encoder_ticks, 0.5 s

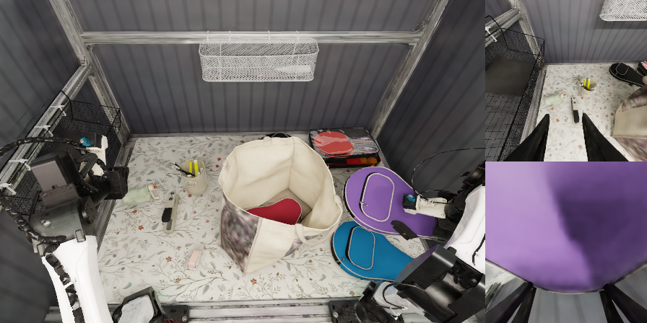R joints -47 76 80 -80 2 -110, 175 -496 213, 14 -19 -97, 87 -43 22, 85. L joints 23 55 80 -57 20 13, 264 357 359, 86 0 -52, 0 -100 0, 45. Camera -137 53 865, 64 -2 -77, -2 -100 0
1511,2914,2960,1141,2066,799,85,2307,2676,2955,1395,2272,2190,45

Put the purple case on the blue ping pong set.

1493,2867,2783,1247,2143,814,44,2307,2676,2955,1395,2272,2190,45
